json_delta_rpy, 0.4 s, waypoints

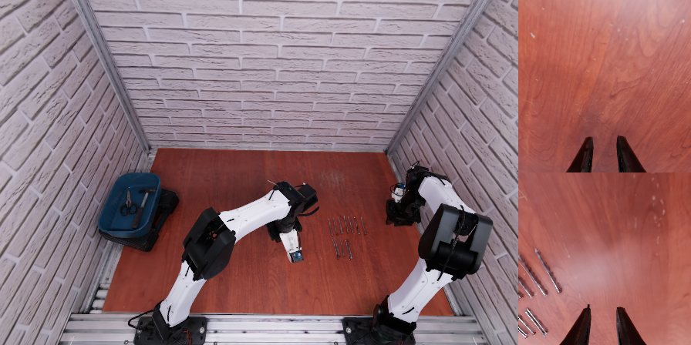R 327 -432 76, -1 1 -100, -27 -96 0, 22. L 261 -23 86, 0 1 -100, -33 94 1, 21. Camera -106 74 887, 63 -2 -78, 0 -100 3

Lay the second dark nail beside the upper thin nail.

{"done": true}
